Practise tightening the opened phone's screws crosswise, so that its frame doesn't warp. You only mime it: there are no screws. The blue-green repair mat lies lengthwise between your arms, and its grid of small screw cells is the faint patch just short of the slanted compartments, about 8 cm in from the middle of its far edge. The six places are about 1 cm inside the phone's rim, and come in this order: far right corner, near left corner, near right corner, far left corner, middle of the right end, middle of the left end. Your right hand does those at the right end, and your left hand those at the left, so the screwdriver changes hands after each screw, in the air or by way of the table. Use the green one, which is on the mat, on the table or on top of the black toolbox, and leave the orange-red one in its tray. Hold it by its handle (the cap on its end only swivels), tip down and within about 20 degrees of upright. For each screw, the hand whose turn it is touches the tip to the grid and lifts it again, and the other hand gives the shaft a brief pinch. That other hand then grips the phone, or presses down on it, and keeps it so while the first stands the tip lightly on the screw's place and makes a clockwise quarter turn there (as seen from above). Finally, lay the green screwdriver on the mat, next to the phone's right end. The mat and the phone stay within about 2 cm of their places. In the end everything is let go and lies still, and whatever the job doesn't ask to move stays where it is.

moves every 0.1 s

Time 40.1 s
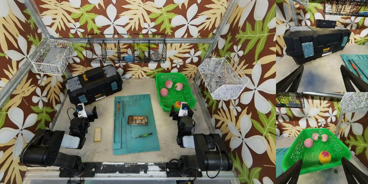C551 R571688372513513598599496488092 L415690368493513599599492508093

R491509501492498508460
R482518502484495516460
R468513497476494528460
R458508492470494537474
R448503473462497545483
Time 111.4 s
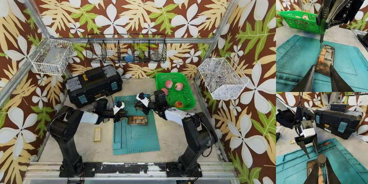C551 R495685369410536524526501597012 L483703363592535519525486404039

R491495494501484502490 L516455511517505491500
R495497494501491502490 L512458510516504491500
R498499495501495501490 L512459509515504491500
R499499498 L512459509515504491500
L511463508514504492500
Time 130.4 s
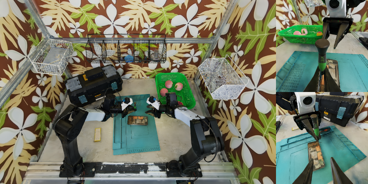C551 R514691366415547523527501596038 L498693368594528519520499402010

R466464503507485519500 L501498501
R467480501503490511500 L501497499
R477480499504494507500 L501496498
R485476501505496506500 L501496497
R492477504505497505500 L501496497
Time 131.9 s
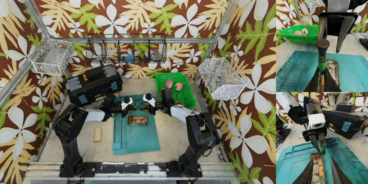C551 R504685366407535514516501599038 L498693368594527519521498402010

R501498500
hold
hold
R501502500
hold
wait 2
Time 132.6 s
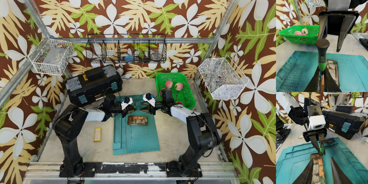C551 R504684366407535514516501599038 L498693368594527519521498402010

R494504504499502500500
R487506508
R477506510499502501500
R469508512499503501500
R473506510499503500500
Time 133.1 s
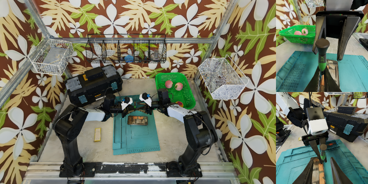C551 R497684366407533513514501599038 L498693368594527519521498402010

R479502507500502500500
R490500507
R495503507
R498507506499503499500
R499508506499503499500
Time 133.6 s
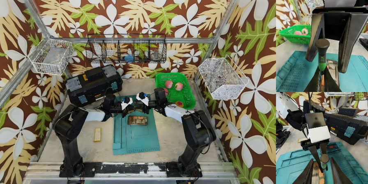C551 R494683367406533513514501599038 L498693368594527519521498402010

R498507505
R498507505
R499507504
R499506503
R500504501
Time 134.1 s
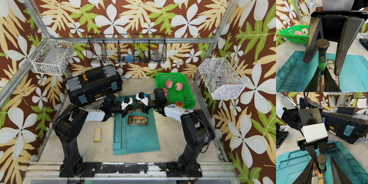C551 R493684368407533515516501599038 L498693368594527519521498402010

hold
hold
hold
R500502499
R500502499
R500501499
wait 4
R500501499499500500461
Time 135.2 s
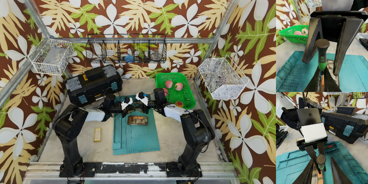C551 R493684368407533515516501599027 L498693368594527519521498402010

R500501499499499500461
R500501499499499500483
R501501500500500500488
R501501500500500500488
R501501500500500500488
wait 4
L500499500500500500529
L499499500500500500529
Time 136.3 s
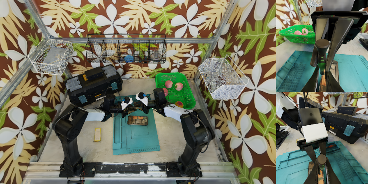C551 R493684368407533515516501599012 L498693368594527520521498402027

L490504497499501501523
L482510494498501502500
R499498510500505500490 L470506494500501501500
R498497520501510500490 L461499498503500499500
R497497541502518500490 L453505502502496497500
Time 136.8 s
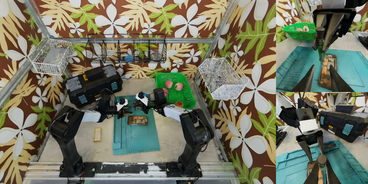C551 R493686370408534518520502598012 L488694367594528521523497403039

R495495558503525501490 L449516503500493497500
R491493571504529502490 L464523505499491497500
R490489577506532503490 L480521508501491498500
R490495572507529503490 L493517511502492497500
R491502564508526503490 L496520511501491497500
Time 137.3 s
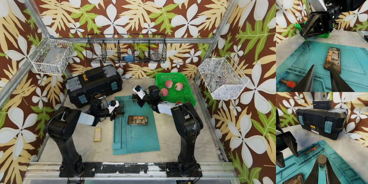C551 R489691392418536545548501587012 L476700368591525532533498406039

R496517540506516502490 L495522510500491498500
R500527519504508501490 L495522510500491498500
R502523507502504501490 L498518512500491498500
R502519503501503500490 L500516513501492497500
R503521501497503498490 L503514514500493498500
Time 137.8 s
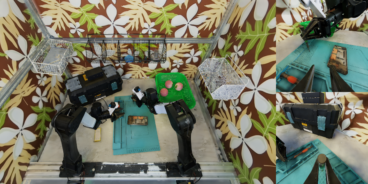C551 R488699397422535551555500584012 L474705371589523539540498409039

R504524500494503497490 L507513512500494498500
R504518500494503497490 L509511511500495498500
R503512501495503497490 L510510512500495498500
R501503498496501498490 L509511513500494498500
R499493495497500498490 L509511513500494498500
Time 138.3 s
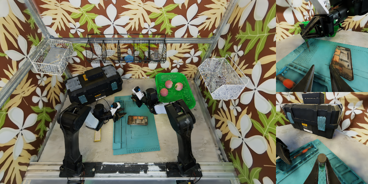C551 R488699397421534551555500584012 L477709373588521543545498410039

R499476485498498498490 L508511512499495499500
R499459476499497499490 L507511510499496499500
R499455462503495501490 L505510509499497500500
R497455454508492503490 L505511507498498500500
R498472459507493503490 L505511507498498500500
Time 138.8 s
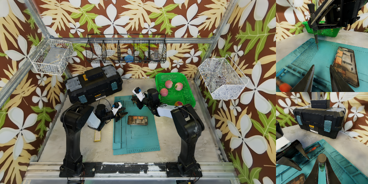C551 R489691385420536547551501586012 L479710375587520545546498411039

R498485470506495502490 L505511506498498500500
R497490489504498502490 L505514505496498500500
R496490500503500502490 L505516505495497501500
R495485505504500502490 L512514509495497501500
R495484505504500502490 L517512512495497501500
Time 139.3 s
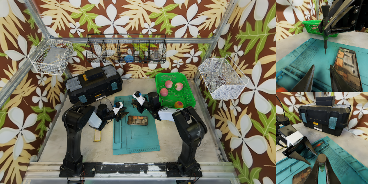C551 R490693380419538544549503587012 L482710376587521545547498412039

R495484505504500502490 L524511515496497501500
R495484505504500502490 L526511516496497501500
R495484505504500502490 L523502514498499500500
R495484505504500502490 L520492511501501498500
R496486504504500502490 L511495508
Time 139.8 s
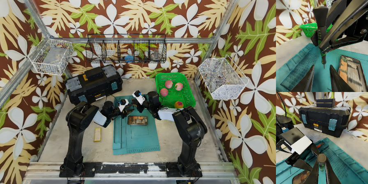C551 R489691381418537545549502587012 L491706380588518544545500411039

R498490503503500502490 L506500505
R499493502 L503504503
R500493502 L503504503
R500494501 L503504503
R500495501 L503504503
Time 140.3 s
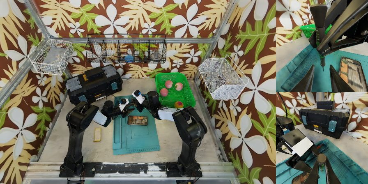C551 R488690381418535545548501588012 L492706381588517544545500411039

R500496501 L503505503
R500497500 L502506502
R500498500 L500507501
L499507500
L499504500
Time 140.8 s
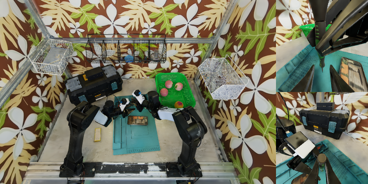C551 R488690381418534545549501587012 L492706381588518544545499411039

L499502500
hold
hold
hold
hold
hold
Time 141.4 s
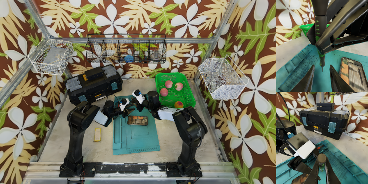C551 R488689381418534546549500587012 L492707381588518544545498411039

L500500500500500500462
L500500500500500500462
L500501500500500500483
hold
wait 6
L499500500500500500538
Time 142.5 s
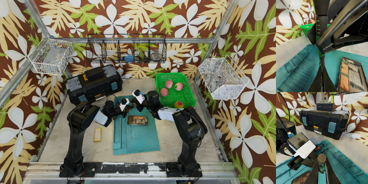C551 R488689381418534546549500587012 L492707381588518544545498411008

L498500499500500500538
L491497495501501501525
L484493490502502502500
R508499491501496499490 L473504478496500508500
R515497482501492499490 L464508470491497513500
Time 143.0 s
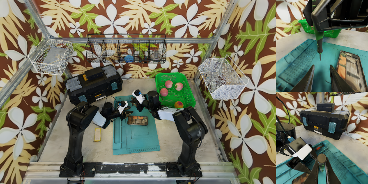C551 R489688380417534545547500588012 L487712376586525544546496411039

R528498466501485500490 L475492459488495524500
R538502456500480500490 L488478451486493533500
R544508449499476501490 L506484459488493530500
R544510444499474501490 L514507465488494524500
R540515447498476502490 L504536481487494517500
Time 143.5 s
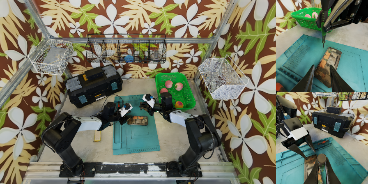C551 R505686368410531530531498595012 L491704362575551543549502413039

R536518452498479502490 L494543490489495512500
R523522468497485502490 L491523498494495505500
R512524480496491501490 L495506500497497501500
R503520486496494501490 L497498500
R502519489495496501490 L498497499
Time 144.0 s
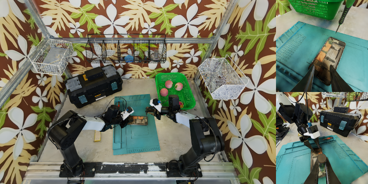C551 R513689362407530520520497598012 L489713361569560542551501414039

R501516490495497500490 L498497499
R501514491495497500490 L498497499
R501513492495497500490 L498497499
R501513492495498501490 L498497499
R501512493495498501490 L498497499
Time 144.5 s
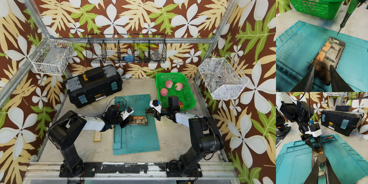C551 R513691360406530517518499598012 L489713360568560541552499415039

R501508495496499500490 L499496499
R501502498 L499495500
L500495501
L500496501
R500498501
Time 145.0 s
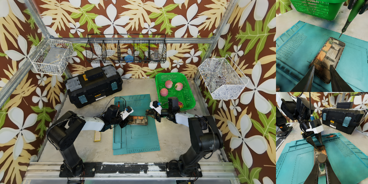C551 R514693359406531516517502599012 L489712360568560542553499415039

R500498501
R500498501
R500498501
R500498501
R500498501
R500498501
R500498501 L501502501501500499500
R500498501 L502505502502500499500
R499500502502500501490 L502510502
R499501504 L502514502
R499505503 L498524498498500502500
R499510502 L494532493494500505500
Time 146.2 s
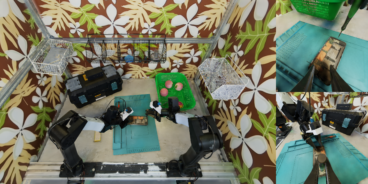C551 R514692360406530517517499599012 L489714360569559542553499415039

R499515501 L494527494494500504500
R499517499 L496519496496500503500
R500516498498501500490 L497515497497500503500
R500514498 L498514497497500502500
R501512498497503499490 L498514497497500502500
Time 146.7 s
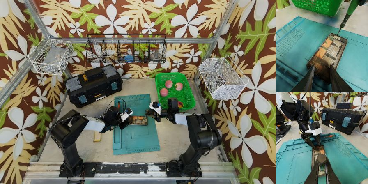C551 R513695360406529517517498598012 L488717360568561541553498415039

R501512498495504498490 L498514497497500502500
R501510501495507498490 L498514497497500503500
R501506505497510499490 L497513496497500503500
R502503509499516500490 L496513496497500503500
R503498512501521501490 L496512496497499504500
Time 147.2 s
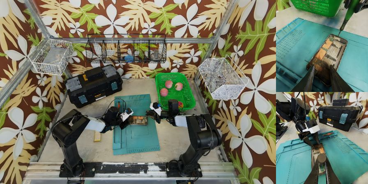C551 R514697361408531524526502597012 L489717360569559541552498415039

R504495512502527501490 L495512495496499504500
R505494514502531502490 L495511495496499504500
R507494513502535502490 L495511495496499504500
R510494514501537503490 L496510496497499503500
R512495513501539503490 L496510496497499503500
